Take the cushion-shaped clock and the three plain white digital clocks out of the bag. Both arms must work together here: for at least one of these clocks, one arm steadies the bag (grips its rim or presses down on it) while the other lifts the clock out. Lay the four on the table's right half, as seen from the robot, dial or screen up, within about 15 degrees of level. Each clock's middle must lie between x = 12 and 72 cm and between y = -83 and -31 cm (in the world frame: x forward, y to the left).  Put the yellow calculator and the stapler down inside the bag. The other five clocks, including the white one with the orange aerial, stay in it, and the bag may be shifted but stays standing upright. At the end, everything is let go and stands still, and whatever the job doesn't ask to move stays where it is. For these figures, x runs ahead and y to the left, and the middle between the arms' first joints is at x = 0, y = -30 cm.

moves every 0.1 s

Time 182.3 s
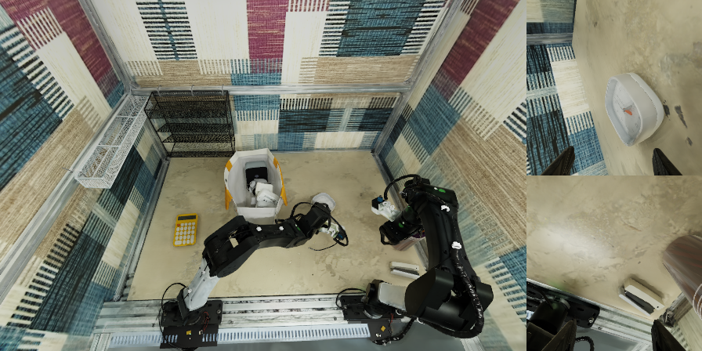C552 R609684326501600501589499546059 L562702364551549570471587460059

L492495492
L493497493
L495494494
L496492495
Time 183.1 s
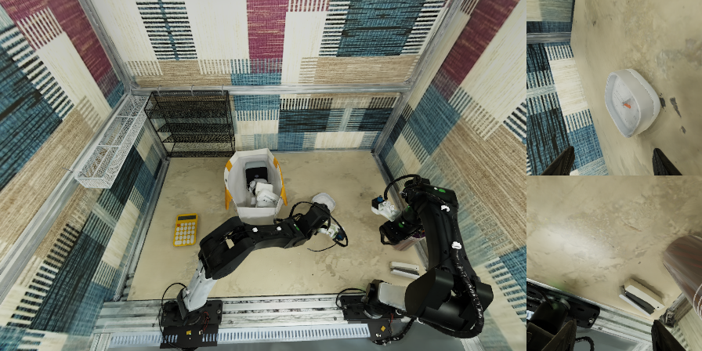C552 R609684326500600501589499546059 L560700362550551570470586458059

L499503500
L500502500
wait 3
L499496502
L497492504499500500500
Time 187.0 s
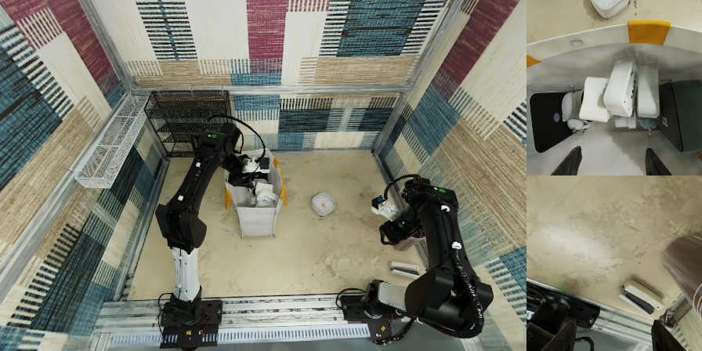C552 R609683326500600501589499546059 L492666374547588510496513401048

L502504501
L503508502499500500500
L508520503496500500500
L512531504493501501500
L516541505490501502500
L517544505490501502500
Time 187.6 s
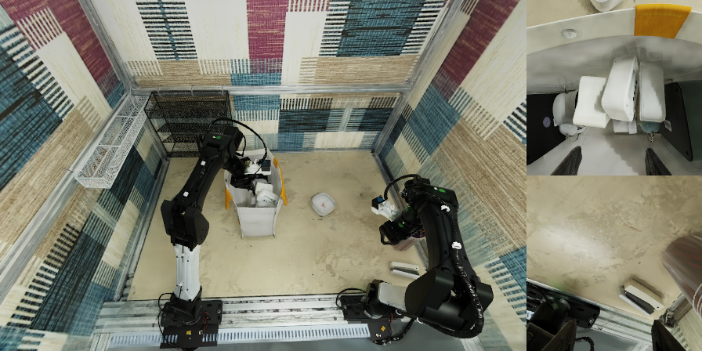C552 R609683326500600501589499546059 L493674376546589504496507400048

L519538501491501503500
L519531497492501503500
L517526496493500503500
L515523497494499503500
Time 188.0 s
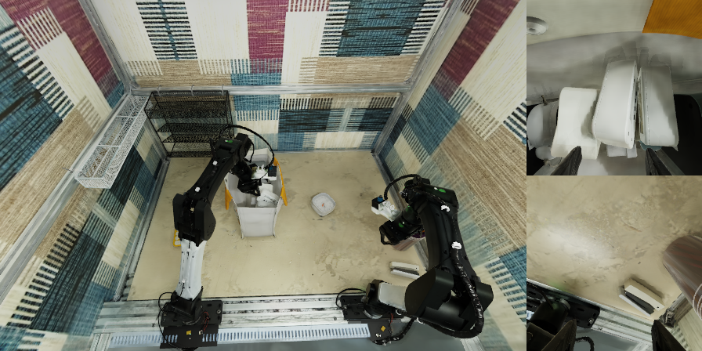C552 R609683326500600501589499546059 L497683376544590496494499400048

L512519498496499503500
L510516498497499502500
L507512495498499502500
L504509491
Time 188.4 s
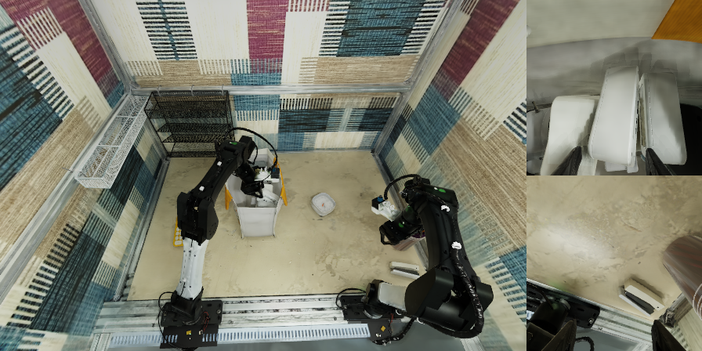C552 R609683326500600501589499546059 L499687375544590494495496400048

L504509491
L505505493
L505502494
L504502494
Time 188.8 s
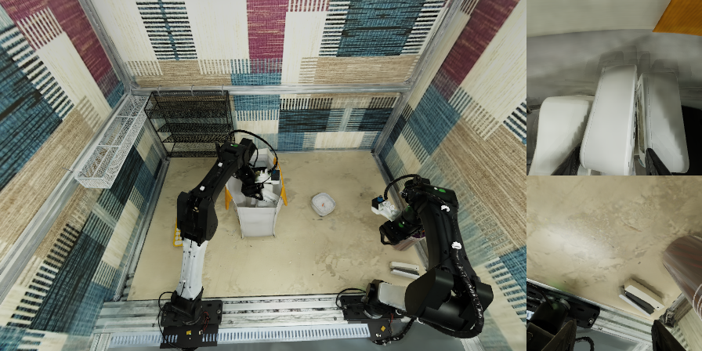C552 R609683326500600501589499546059 L500689375543590493495494400048

L504502494500500502494
L503502494500500502494
L503501494500500502488
L503501494500500502488
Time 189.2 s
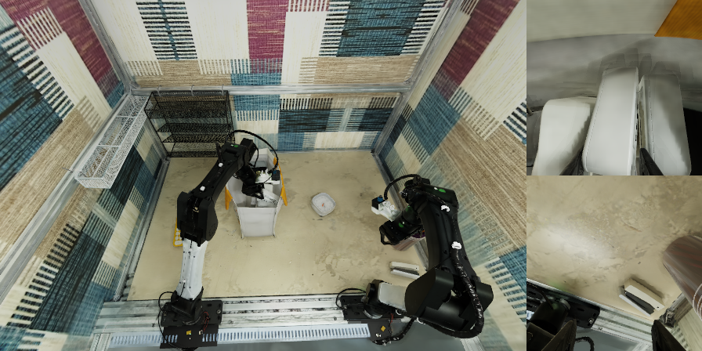C552 R609683326500600501589499546059 L500689375543590494495495400037

L502501494499500502488
L501501494499500502488
L501501495499501501494
L501501495499501501494
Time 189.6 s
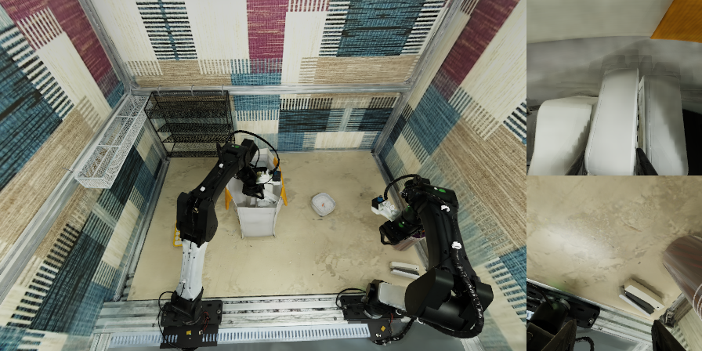C552 R609683326500600501589499546059 L500689374542591494496496400034

L499497497499501500494
L497493497499501500504
L493484498
L489474500
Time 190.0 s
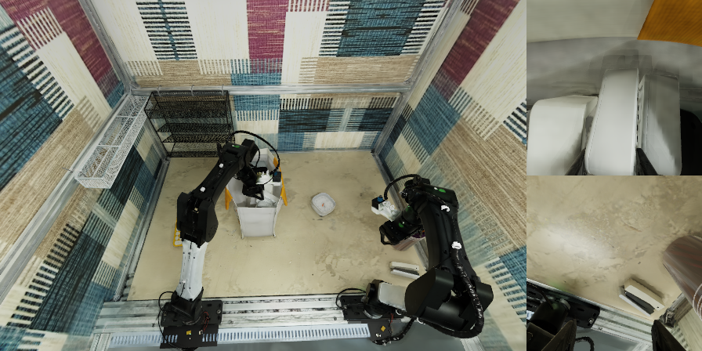C552 R609683326500600501589499546059 L500689373541591493495494400034

L488463502503500497500
L487462502505500496500
L487457498507500494500
L486443498512499491500
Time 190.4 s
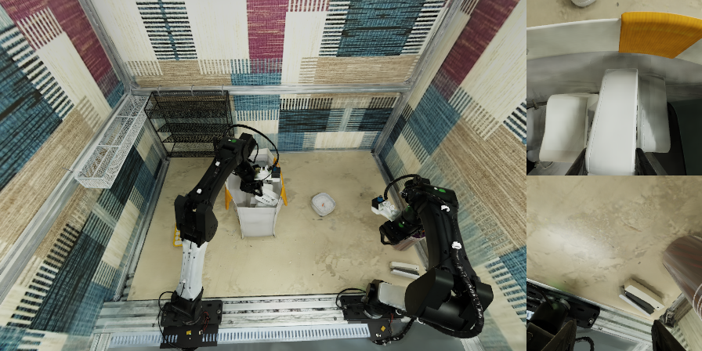C552 R609683326500600501589499546059 L499680372542591494494497400033

L487428498517499487500
L489419497520500485500
L491422498520500484500
L492432500519501485500
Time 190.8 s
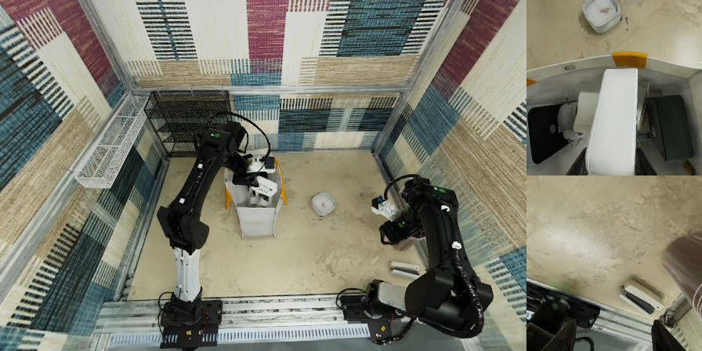C552 R609683326500600501589499546059 L496662370550586507495511401033

L493452501514501489500
L495465504511501491500
L497476506508500493500
L496480507507500494500
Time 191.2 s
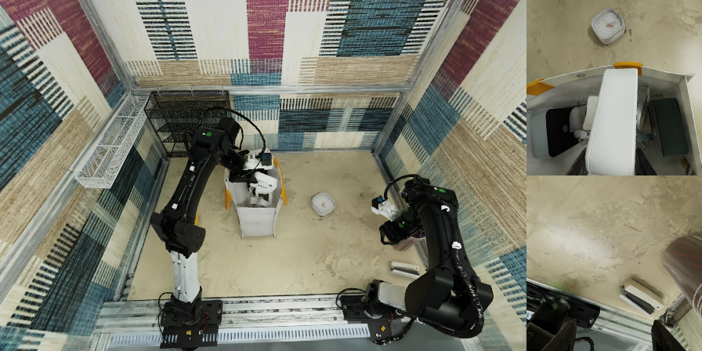C552 R609683326500600501589499546059 L496654368555583512495518402033

L496481507507500495500
L496481507507500495500
L496481507507500495500
L496482507507500495500
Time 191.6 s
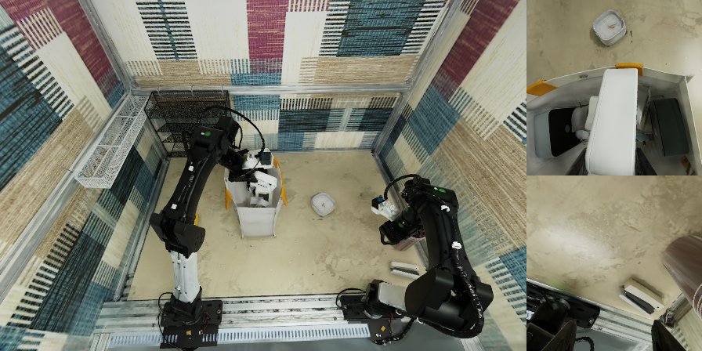C552 R609683326500600501589499546059 L496653368555582513495518402033

L497485507506500496500
L499490504504500497500
L501492503503500498500
L501496502
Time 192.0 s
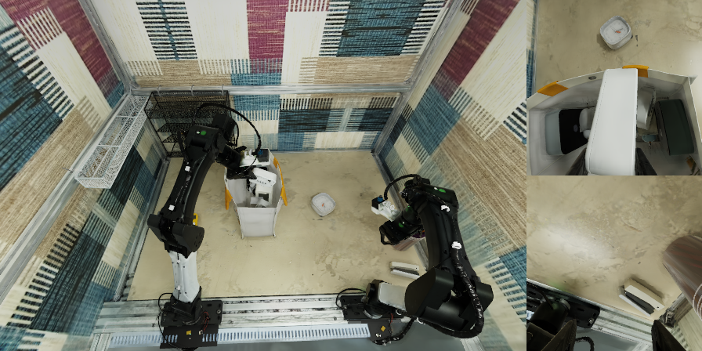C552 R609683326500600501589499546059 L495650369558580516496522403033

L500498502
hold
hold
hold
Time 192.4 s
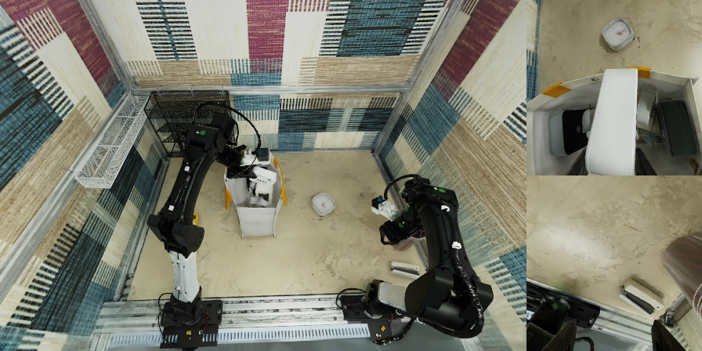C552 R609683326500600501589499546059 L495649370559579517496524403033

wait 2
L504499500502501500500
L509496500504502499500
L524492499510505499500
L536489498515507499500
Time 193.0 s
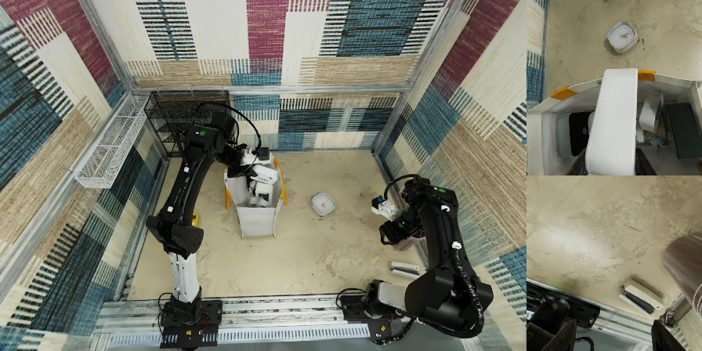C552 R609683326500600501589499546059 L497647370560577520495529405033

L557493495520511501500
L569499497524512502500
L574514500525511504500
L574526504525509506500
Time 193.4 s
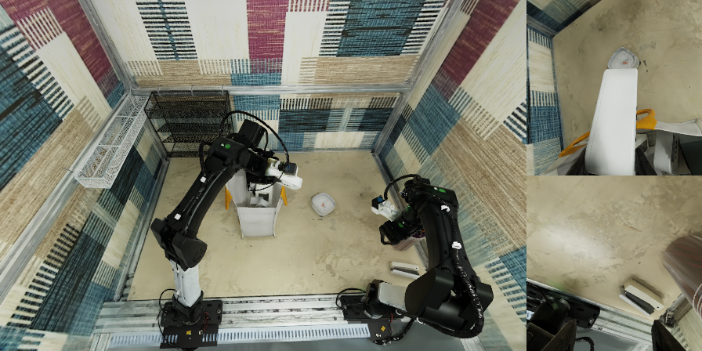C552 R609683326500600501589499546059 L516647365563574523480545413033

L570536506526506507500
L568539508527505506500
L565543507528503506500
L563541507529502504500
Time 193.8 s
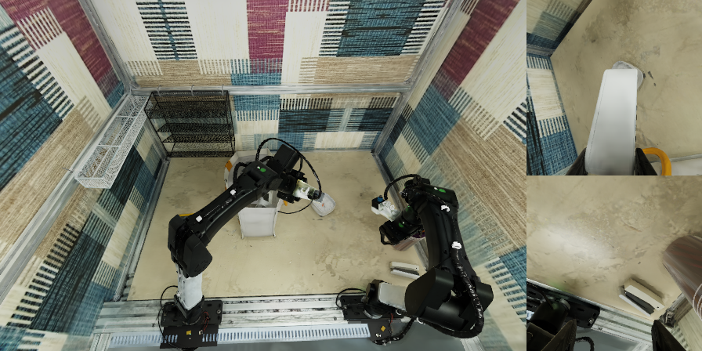C552 R609683326500600501589499546059 L540663360560573531464560428033

L563544505529501502500
L563549503528500502500
L561552502527498500500
L559552499527497498500
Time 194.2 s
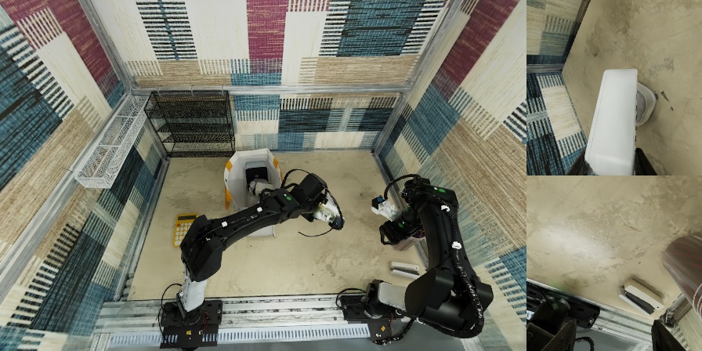C552 R609683326500600501589499546059 L558679355560567543458573446033

L553552499525495496500
L549549500524495494500
L539546507519494494500
L529543513514494494500
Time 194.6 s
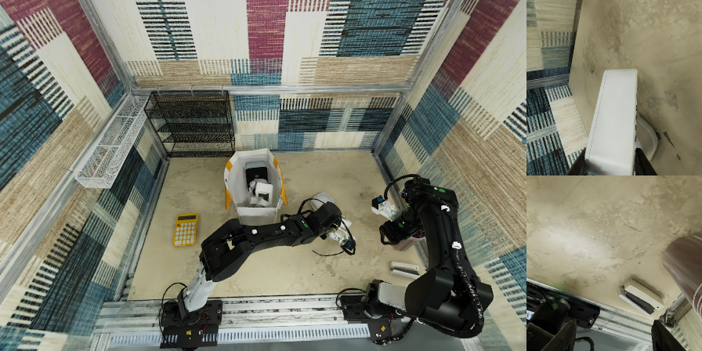C552 R609683326500600501589499546059 L570695351562559552458581459033

L519536516510494495500
L514532514507495496500
L508526511505496497500
L505524508504496498500
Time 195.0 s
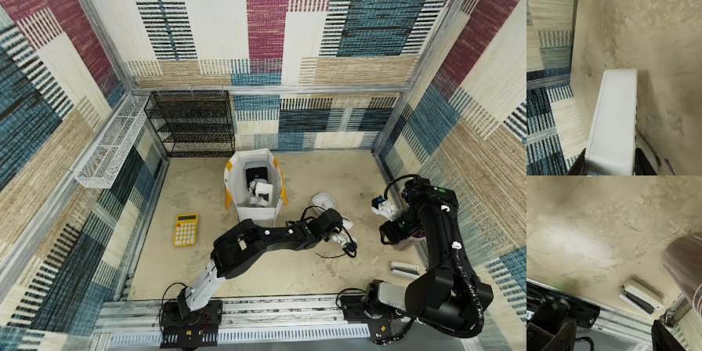C552 R609683326500600501589499546059 L575704354563554556461584463033

L503518505504496499521
L501516503503496500521
L500516503502496501514
L498518502502497502500
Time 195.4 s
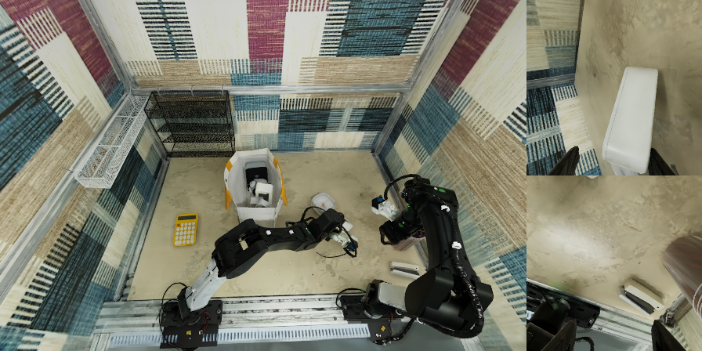C552 R609683326500600501589499546059 L576703355565551557464586464052

L498519502501497502500
L498520502501497503500
L495523500501497503500
L493521497500498502500
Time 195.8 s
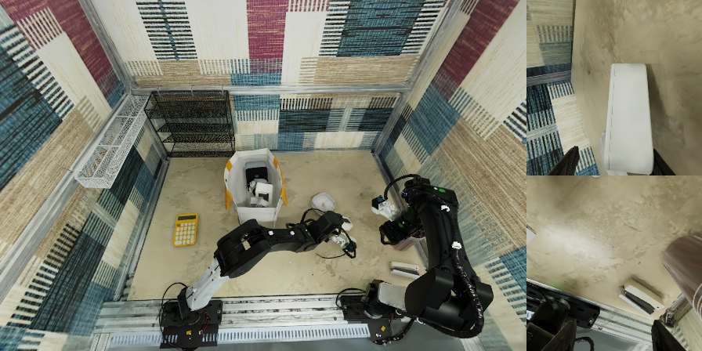C552 R609683326500600501589499546059 L575708355562552559463586464052

L491518494
L493512492
L491507488
L490501485
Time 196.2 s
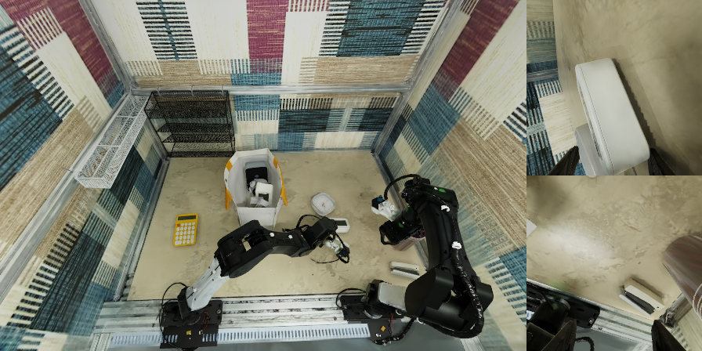C552 R609683326500600501589499546059 L570716353560554559461584463052

L489485482501500497500
L487472480
L485460479
L486449481500500497500
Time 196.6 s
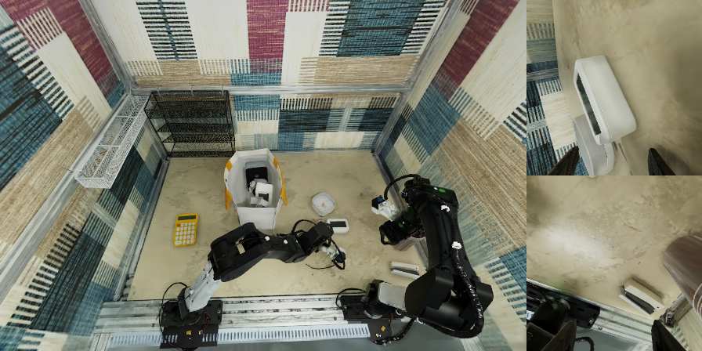C552 R609683326500600501589499546059 L566713348561553559461585464052

L489451485500499497500
L491461488
L493479491
L493493493
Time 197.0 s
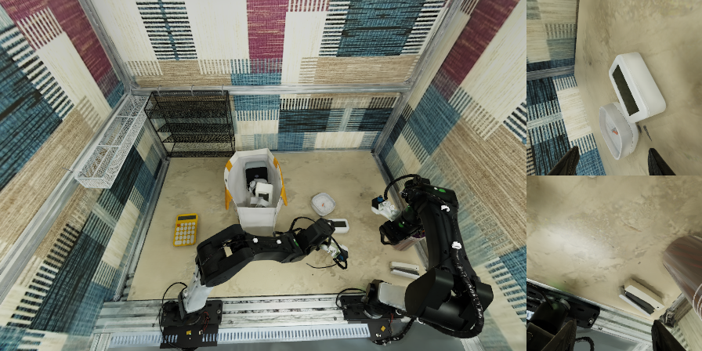C552 R609683326500600501589499546059 L564702346562550560464586465052

L494496494
L496493494
L498491495
L498490495
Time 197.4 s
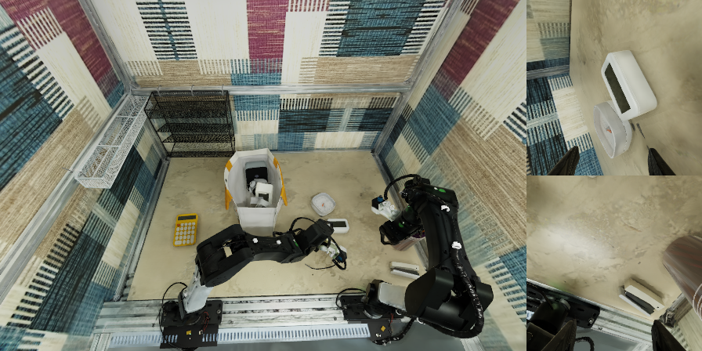C552 R609683326500600501589499546059 L563703345561552560462585464052

L499490496
L500491497
L500495499
hold
